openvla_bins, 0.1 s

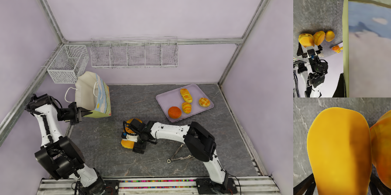R -55 288 888, -31 57 76, 14 -77 63, 93. L -299 79 752, 65 2 76, -25 -94 24, 2. Camera 881, 0 -64 -77

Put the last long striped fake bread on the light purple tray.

128 128 128 128 128 128 247 128 128 128 128 128 128 0
